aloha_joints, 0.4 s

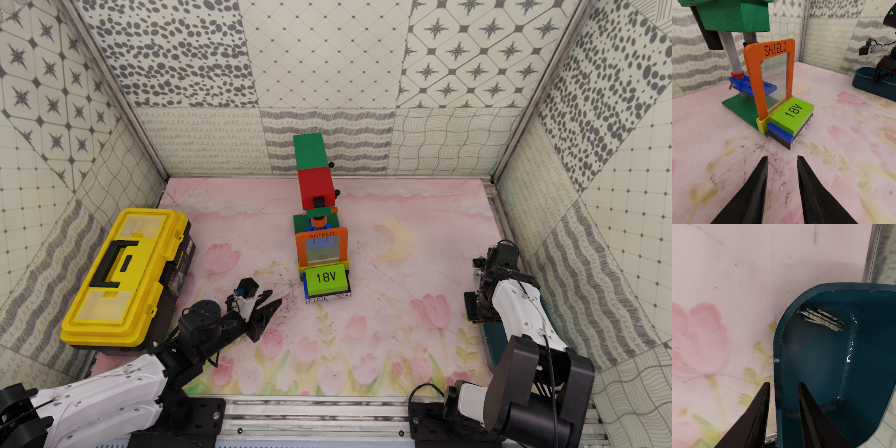R joints -18 75 43 -45 9 -19, 223 -403 71, 15 -22 -96, -2 -97 22, 30. L joints -40 50 6 26 1 2, 225 109 131, 71 -64 -30, -67 -74 0, 31. Camera -120 -50 883, 60 2 -80, 2 -100 0
[-0.694, 0.878, 0.108, 0.456, 0.021, 0.030, 0.33, -0.310, 1.304, 0.750, -0.791, 0.166, -0.331, 0.33]

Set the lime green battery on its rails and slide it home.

[-0.694, 0.878, 0.108, 0.456, 0.021, 0.030, 0.33, -0.309, 1.324, 0.733, -0.773, 0.153, -0.338, 0.19]
